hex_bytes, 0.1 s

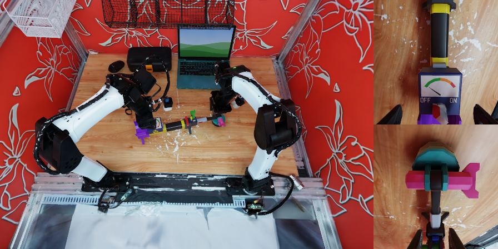R 126 764 457, -26 96 -6, 23 0 -97, 28. L -140 721 397, 24 97 6, 23 0 -97, 80. Camera 869, 1 89 46, 100 -1 0

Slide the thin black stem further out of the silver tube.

80B8038577FC80A806B717FB81485F7F77F88162A9
